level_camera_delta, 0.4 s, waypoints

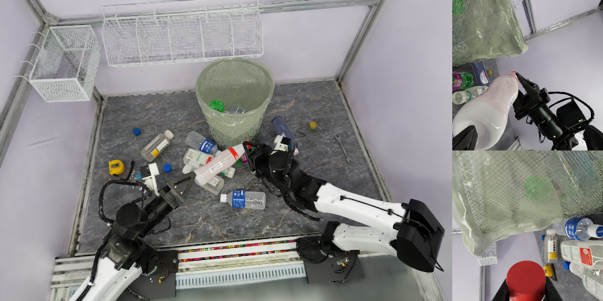R 50 710 405, -56 26 79, 17 97 -20, 29. L -116 668 281, 69 -6 72, 22 -93 -28, 92. Camera 940, -2 87 49, 100 2 0

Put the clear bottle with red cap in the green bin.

R500465500507504515471 L500500500500500500501
